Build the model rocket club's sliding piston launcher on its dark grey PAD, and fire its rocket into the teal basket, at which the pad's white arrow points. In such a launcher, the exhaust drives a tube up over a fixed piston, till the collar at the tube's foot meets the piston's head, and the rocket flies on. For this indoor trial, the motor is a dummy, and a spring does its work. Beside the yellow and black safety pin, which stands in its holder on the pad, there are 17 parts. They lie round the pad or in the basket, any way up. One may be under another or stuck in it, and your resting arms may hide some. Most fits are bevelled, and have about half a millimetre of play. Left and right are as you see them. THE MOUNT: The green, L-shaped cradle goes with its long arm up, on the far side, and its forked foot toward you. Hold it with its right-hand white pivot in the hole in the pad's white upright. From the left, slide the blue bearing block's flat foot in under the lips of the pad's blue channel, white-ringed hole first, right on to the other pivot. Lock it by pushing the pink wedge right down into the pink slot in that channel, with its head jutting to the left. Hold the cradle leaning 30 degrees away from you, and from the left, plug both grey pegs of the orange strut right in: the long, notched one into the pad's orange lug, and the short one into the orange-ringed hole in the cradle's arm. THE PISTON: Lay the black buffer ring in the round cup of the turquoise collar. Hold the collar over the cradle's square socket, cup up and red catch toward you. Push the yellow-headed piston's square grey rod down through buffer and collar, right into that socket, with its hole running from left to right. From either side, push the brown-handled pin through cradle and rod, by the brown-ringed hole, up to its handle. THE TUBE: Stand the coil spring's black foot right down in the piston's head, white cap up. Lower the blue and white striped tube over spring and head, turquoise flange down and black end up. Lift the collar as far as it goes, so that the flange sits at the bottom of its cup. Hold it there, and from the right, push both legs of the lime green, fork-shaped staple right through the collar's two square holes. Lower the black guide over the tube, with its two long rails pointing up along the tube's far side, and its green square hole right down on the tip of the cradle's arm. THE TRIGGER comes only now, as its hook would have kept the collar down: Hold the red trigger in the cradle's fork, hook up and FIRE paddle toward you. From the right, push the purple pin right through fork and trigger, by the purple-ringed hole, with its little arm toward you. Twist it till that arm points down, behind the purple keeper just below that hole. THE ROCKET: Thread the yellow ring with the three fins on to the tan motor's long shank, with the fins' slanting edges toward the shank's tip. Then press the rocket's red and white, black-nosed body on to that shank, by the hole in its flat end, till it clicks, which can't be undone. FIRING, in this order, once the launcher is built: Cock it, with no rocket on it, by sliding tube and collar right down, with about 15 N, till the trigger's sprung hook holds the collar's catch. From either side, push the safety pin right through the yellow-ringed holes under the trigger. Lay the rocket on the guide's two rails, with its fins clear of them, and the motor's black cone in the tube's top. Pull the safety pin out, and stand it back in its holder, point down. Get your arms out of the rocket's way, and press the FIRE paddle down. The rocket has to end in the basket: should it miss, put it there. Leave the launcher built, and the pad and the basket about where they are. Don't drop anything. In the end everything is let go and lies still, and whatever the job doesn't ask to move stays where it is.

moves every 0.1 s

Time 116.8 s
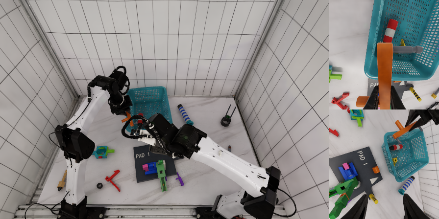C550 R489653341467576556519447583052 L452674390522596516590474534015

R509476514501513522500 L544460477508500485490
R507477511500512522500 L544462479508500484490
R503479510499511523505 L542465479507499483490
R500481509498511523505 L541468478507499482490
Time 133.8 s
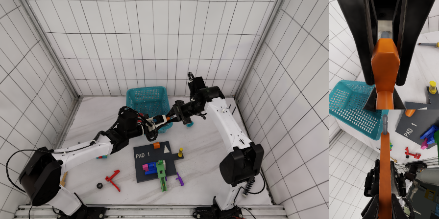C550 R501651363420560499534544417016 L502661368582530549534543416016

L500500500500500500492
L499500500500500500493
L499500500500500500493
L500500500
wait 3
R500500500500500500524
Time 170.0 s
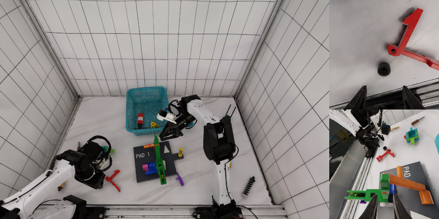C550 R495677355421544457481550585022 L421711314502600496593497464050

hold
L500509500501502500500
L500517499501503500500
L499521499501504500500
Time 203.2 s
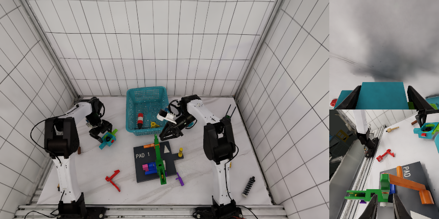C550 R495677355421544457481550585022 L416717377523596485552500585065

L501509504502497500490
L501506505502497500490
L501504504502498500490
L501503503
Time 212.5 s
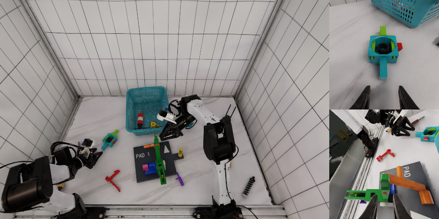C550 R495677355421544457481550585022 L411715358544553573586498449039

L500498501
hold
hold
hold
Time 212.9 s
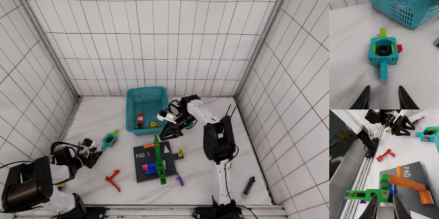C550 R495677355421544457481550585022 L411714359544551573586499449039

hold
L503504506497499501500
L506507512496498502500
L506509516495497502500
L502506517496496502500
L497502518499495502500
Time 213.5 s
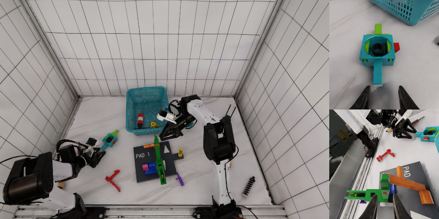C550 R495677355421544457481550585022 L415718360545555570585497448039

L497502518500495502500
L498503517500496501500
L499502517501496501500
L497499515502497502500
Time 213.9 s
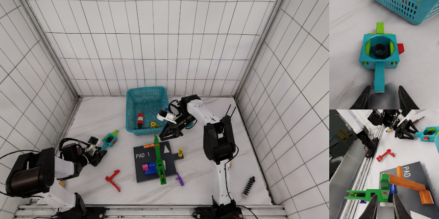C550 R495677355421544457481550585022 L415720363544556570586497449039

L498499515502497502500
L499500516501497501500
L499500515501497501500
L498499513501497501500
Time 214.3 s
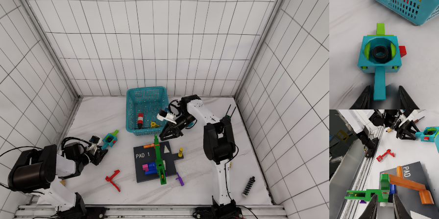C550 R495677355421544457481550585022 L416721364544556570586497449039

L497497511501497501500
L497497509501497501500
L497498509
L497498508
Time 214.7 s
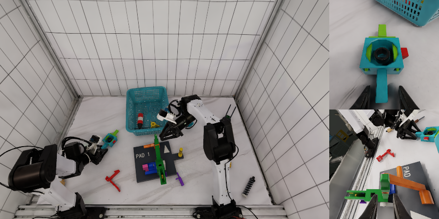C550 R495677355421544457481550585022 L416720365543556571587498450039

L498499507
L498499504
hold
hold
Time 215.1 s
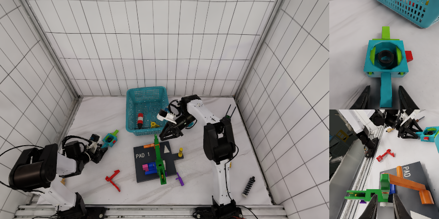C550 R495677355421544457481550585022 L415720367541556572587499452039

hold
L500500500500501500468
L500500500500501500468
L500500500500501500484
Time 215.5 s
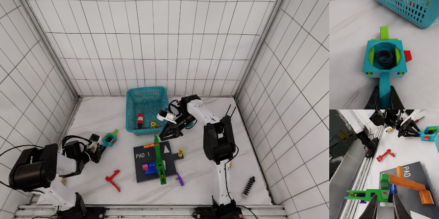C550 R495677355421544457481550585022 L415720367541556572588499452014

L501501499500501500494
L501500499500501500494
L501500499500501500494
hold
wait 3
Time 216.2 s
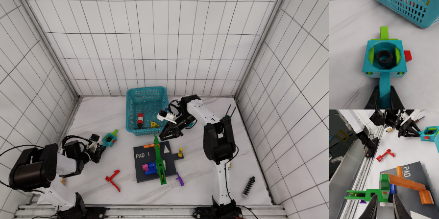C550 R495677355421544457481550585022 L415720367541556572587499451014

L502500499
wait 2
L500483499
L500466498
L490465488496501501490
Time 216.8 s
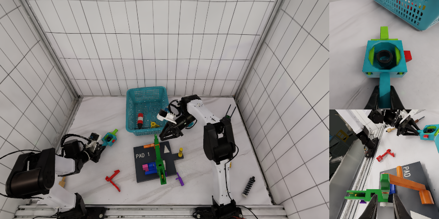C550 R495677355421544457481550585022 L415715367541556572587499451014

L479472480494501502490
L470490469488501502490
L481504470487502500490
L490500465488504498490
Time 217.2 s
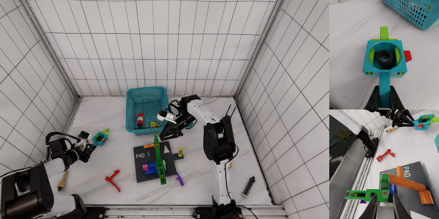C550 R495677355421544457481550585022 L405710361538562568588497453014

L494491462491505497490
L489481459493505496490
L493482469496505497490
L501475460496505493490
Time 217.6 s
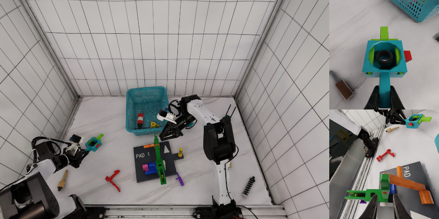C550 R495677355421544457481550585022 L400705351540566564588493453014

L507468449496504489490
L507450445498500489490
L511439449499499490490
L507445470495499497490
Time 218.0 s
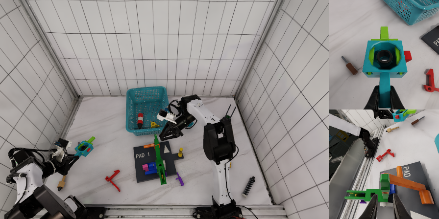C550 R495677355421544457481550585022 L396691339538565565590490457014

L498456488491497502490
L490472508491494506490
L482485518491491509490
L476493525492487509490
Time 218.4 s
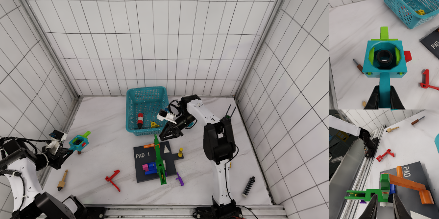C550 R495677355421544457481550585022 L393680341533571563591495458014

L477496520495488508490
L475490526500487508490
L477484531503486509490
L476479540505486510490
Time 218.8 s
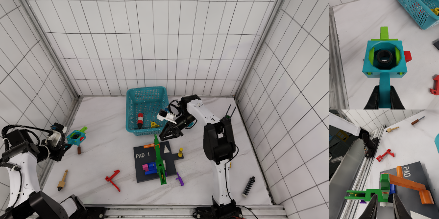C550 R495677355421544457481550585022 L389679347524574562594499465014

L478480534506488509490
L480472542510486507490
L485463551514485506490
L498451560518486503490
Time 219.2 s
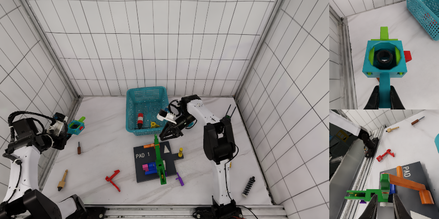C550 R495677355421544457481550585022 L388673361515571569596507472014

L506443562521487500490
L519442555521491495490
L528443548520494491490
L532451535516498489490
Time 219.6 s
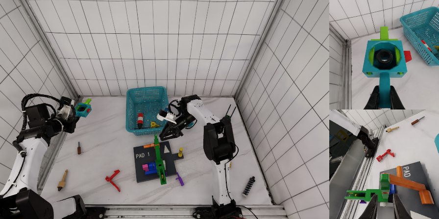C550 R495677355421544457481550585022 L398660376518560578596506474014

L532457525513500489490
L532462518510502489490
L523470513509501492490
L527472508507505491490
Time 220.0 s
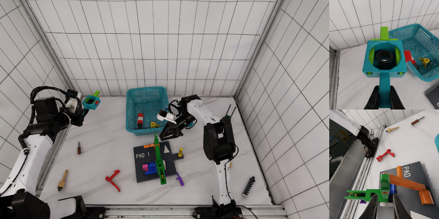C550 R495677355421544457481550585022 L409654379527554580595498469014

L531474503505508491490
L537473500505510490490
L542475494503513490490
L542480488500514490490
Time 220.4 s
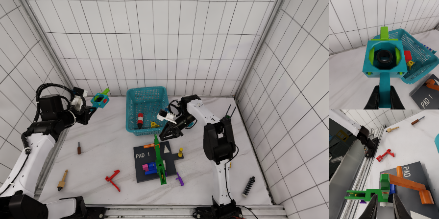C550 R495677355421544457481550585022 L421650378541551576590490458014

L537481486500513491490
L537481481499514491490
L537483477498515490490
L532482477498514491490
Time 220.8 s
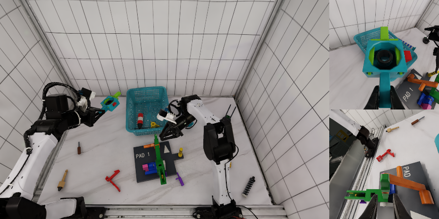C550 R495677355421544457481550585022 L433649373557551565581480445014

L532481473498515491490
L532479468498516491490
L529480470499515492490
L529480466498516491490
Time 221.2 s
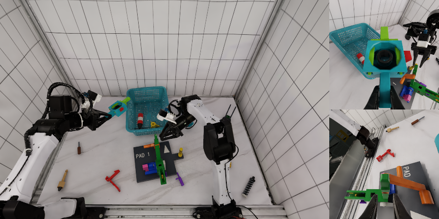C550 R495677355421544457481550585022 L442647365570549552570470435014

L530481464498516491490
L526482468499515492490
L527482465498516491490
L527482463497517490490
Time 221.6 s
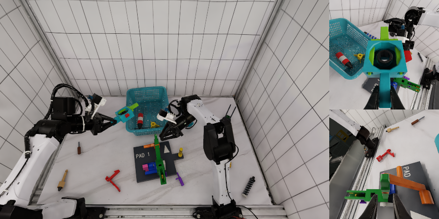C550 R495677355421544457481550585022 L450646356580546538557460428014

L524483467498515492490
L525483463498517491490
L525484461497518490490
L521485467498515491490
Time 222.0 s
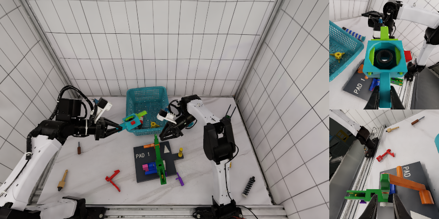C550 R495677355421544457481550585022 L458644346589542521541452423014

L522490465497517491490
L524495463495518491490
L520497468495515492490
L521510473495514494490
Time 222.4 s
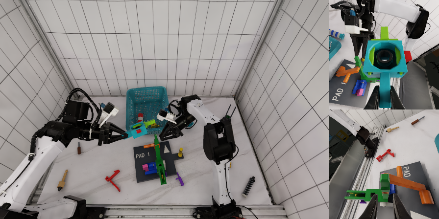C550 R495677355421544457481550585022 L465643338593536505526446420014

L521520479495513496490
L524526482495513497490
L523530490498510498490
L520534500501506500490
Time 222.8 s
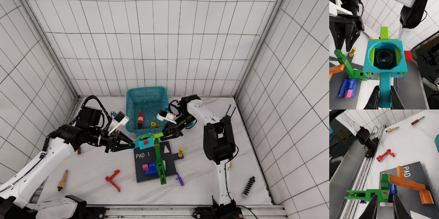C550 R495677355421544457481550585022 L472653331593535489514440421014

L519537506502503501490
L514527508504501501490
L513529509505499502490
L513533510506498503490
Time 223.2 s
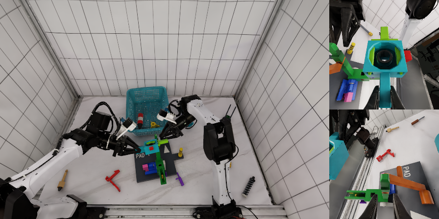C550 R495677355421544457481550585022 L477663331592537486512440421014

L514539509506498503490
L512534509505498503490
L509528509506497503490
L508522508507497502490
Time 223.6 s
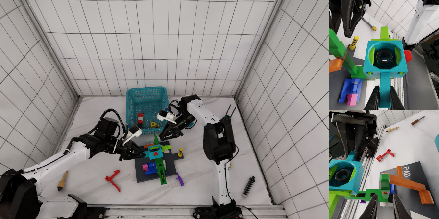C550 R495677355421544457481550585022 L480674332590540486513442420014

L508521506506497502490
L507521505504497502490
L506517505504497501490
L504514505504497501490
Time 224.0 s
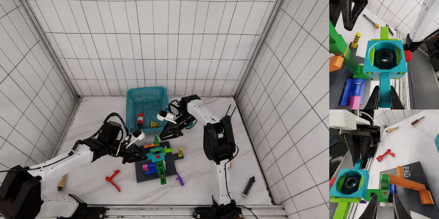C550 R495677355421544457481550585022 L482680331590542487515444418014

L504511505504498501490
L504511504503498501490
L503512504503498501490
L503512503502498501490
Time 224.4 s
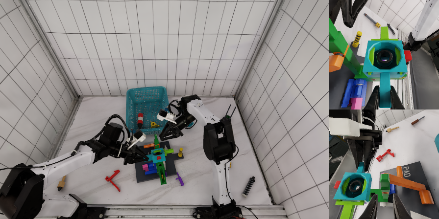C550 R495677355421544457481550585022 L483682332589543488515446417014

L502510503502498501490
L502507503502498501490
L501504503
L501504503
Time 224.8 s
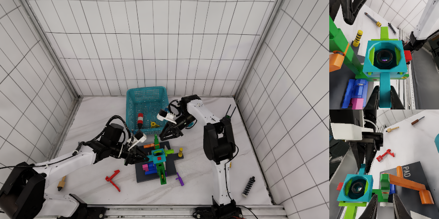C550 R495677355421544457481550585022 L483683332589544488515446417014

L500504502
L501504502
L500503502
L500501502
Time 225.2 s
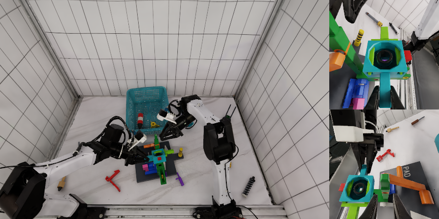C550 R495677355421544457481550585022 L483684332589544489516447417014

hold
hold
hold
L501507498
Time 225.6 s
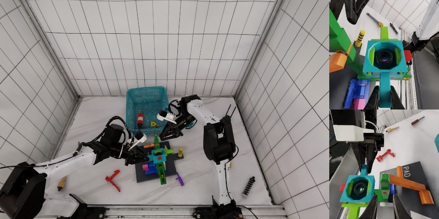C550 R495677355421544457481550585022 L483684332589544490517448417014

L502513498
L502516497
L503514499501500501490
L503509500
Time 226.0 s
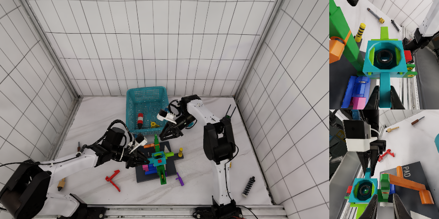C550 R495677355421544457481550585022 L483690331589545490518447417014

L503507501
L502507500
L502509500
L502508500
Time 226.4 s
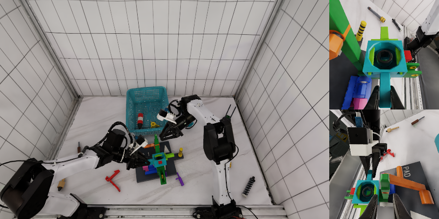C550 R495677355421544457481550585022 L484692331588546491518448417014

L502505500
L502502500
hold
hold
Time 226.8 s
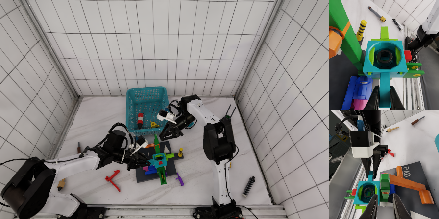C550 R495677355421544457481550585022 L484693331589545491518448416014

hold
hold
hold
L500504500501501501490
L499506500
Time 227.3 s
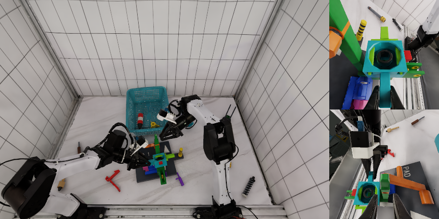C550 R495677355421544457481550585022 L484694331589546491518448416014

L499506500
L498506499502502502490
L498507500502502502490
L499505500502502502490
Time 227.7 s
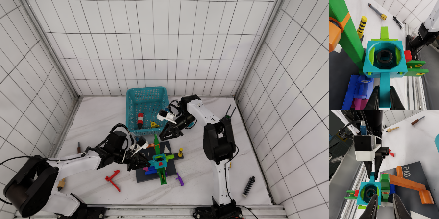C550 R495677355421544457481550585022 L484696331588547490518448416014

L499507500
L499507499
L499505499
L499503500
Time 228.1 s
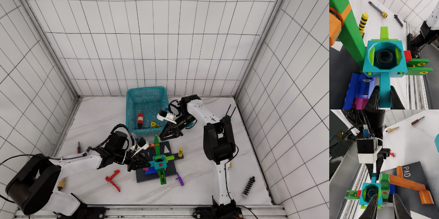C550 R495677355421544457481550585022 L484697331587548490518448416014

L499502499
L499502499
L499502499
L499502499
L499502499
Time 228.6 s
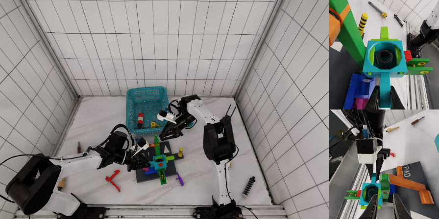C550 R495677355421544457481550585022 L484697331587548490518449416014

L499502499
L499502499
L499502499
hold
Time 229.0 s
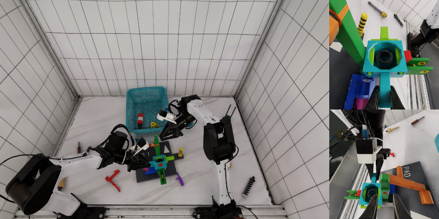C550 R495677355421544457481550585022 L484697331587548490517450415014

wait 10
R514498503500507496505
R529496506499513491505
R528495506500512491500
R533492508502514490500
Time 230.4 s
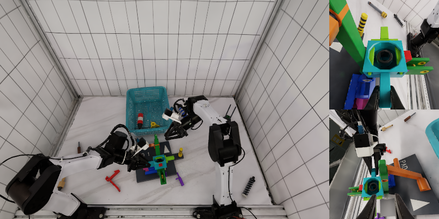C550 R501677356420547462491553584026 L484697331587548490517450415014

R535495505501516488500
R540502501499519485509
R544505503500520483509
R545509504501521482509
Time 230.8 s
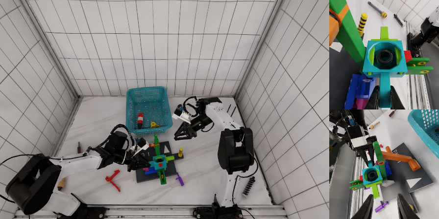C550 R514676356421557477515554583036 L484697331587548490517450415014

R544514503501521482505
R543518502501521482507
R542518502501522482500
R542519503502522482506
